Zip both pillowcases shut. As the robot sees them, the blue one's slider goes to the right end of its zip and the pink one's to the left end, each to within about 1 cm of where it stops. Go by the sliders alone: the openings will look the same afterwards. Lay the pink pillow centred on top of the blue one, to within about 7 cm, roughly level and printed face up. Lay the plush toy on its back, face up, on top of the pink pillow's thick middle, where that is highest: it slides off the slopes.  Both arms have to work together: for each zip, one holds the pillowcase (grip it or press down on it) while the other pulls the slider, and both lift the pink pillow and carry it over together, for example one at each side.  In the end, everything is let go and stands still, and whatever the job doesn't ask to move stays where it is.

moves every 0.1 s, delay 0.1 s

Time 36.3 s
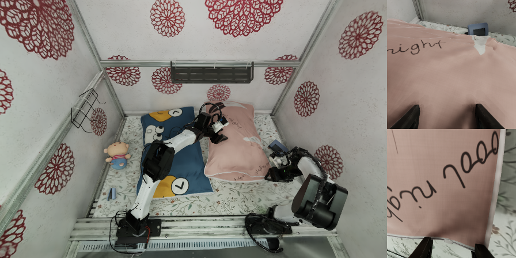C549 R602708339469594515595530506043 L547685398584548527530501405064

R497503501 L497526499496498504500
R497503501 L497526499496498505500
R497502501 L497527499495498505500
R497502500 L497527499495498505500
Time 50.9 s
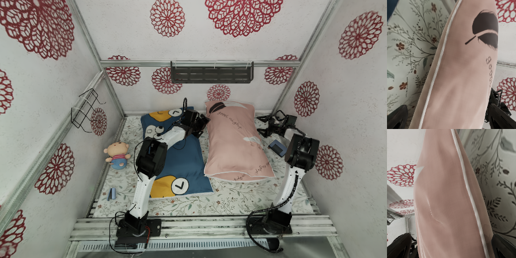C549 R607697431433533567522594475092 L521690418562555556545416531092

R506504500499503499500
R502503499
R499503498
R498503498
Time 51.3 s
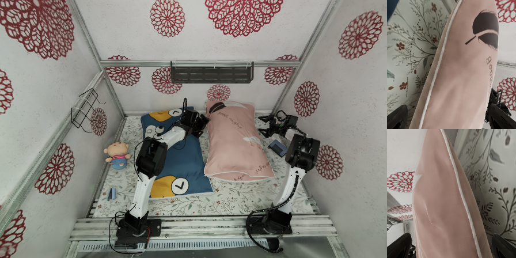C549 R610698431437535569523594473092 L521690418562555556545416531092

R498503498
R498501498
R498501499
hold
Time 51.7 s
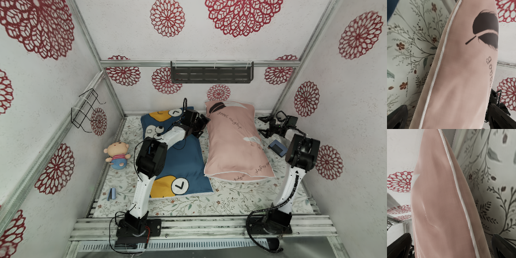C549 R610699431436535569522594472092 L521690418562555556545416531092

R499498500
R499498500
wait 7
R496500502 L505504502
R492501505502501499500 L511508504500498500500
R487504505 L517513504
R484506504 L520517505
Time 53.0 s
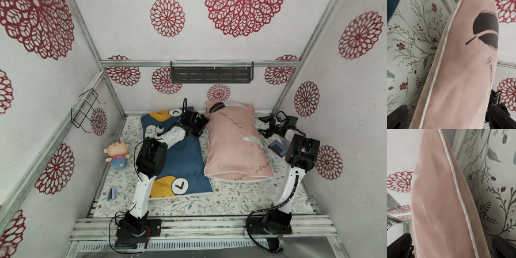C549 R610699431437535569522594473092 L521690418562555556545417532092

R482504504 L522520506
R484500504 L519521506
R488497504501501499500 L515518507
R491496503 L513514507
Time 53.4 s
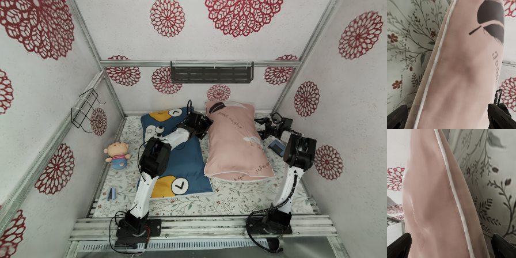C549 R604703431436535568522594472092 L526693417562555556546417532092

R492494503 L513511507501499499500
R491495501500501499500 L514511506
R490495501 L514513506500500500500
R490493501 L514514505
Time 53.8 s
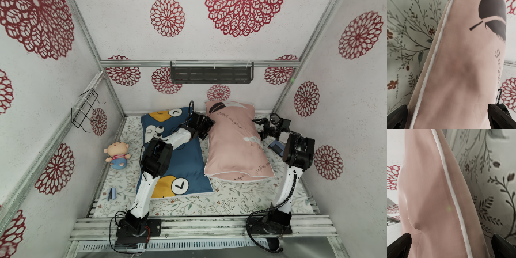C549 R602704431435535568521594472092 L529694418562555557545417531092

R493492501 L511514505
R494491501 L510513503
R494491501 L510512502
R495490501 L509512502
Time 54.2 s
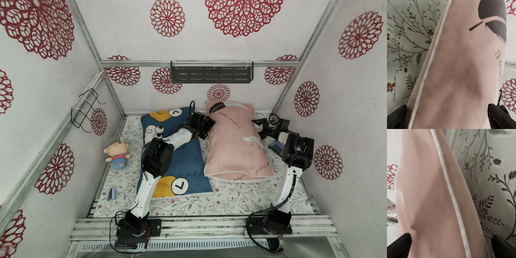C549 R601705431436535568521594472092 L530694418561555557546417531092

R495490501 L509512502
R495490501 L509512502
R496492501 L508511501
R498495501 L507508499
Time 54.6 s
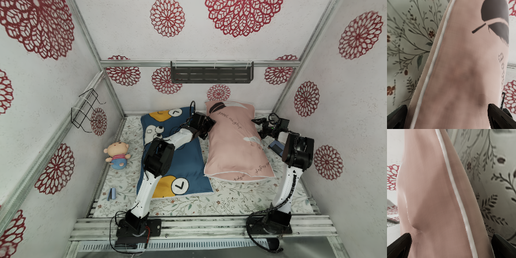C549 R600704431437536569522593471092 L530696419560555558546417532092

R499496500 L505502499
R499496500 L504501498
R499496500 L503501498
R499497500 L502501498
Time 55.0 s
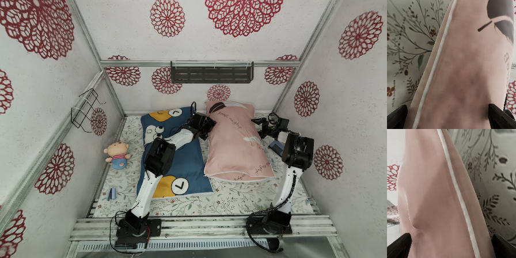C549 R600704431437536569522593471092 L531697419560555557545417532092

R499497500 L502501498
R500497500 L501501498
R500497500 L501501499
R500497500
R500497500
R500498500
R500498500
R500498500
R500498500
R500498500
R500498500
R500498500
R499498500
R490497498500496502482 L511497492500505498488
R481497496500493504482 L522492486501509495488
R479493496501492504488 L524485486503509494492
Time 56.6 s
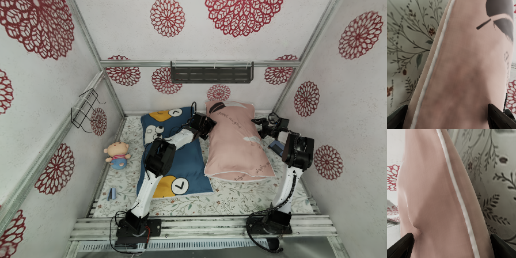C549 R601703431438536569522593471081 L531697420561555557545417532087

R473489497502490504500 L526480486504509494500
R473479498504490504500 L526469487505509494500
R473470498505490504500 L526458488506509493500
R472456498506490504500 L525444487507509493500
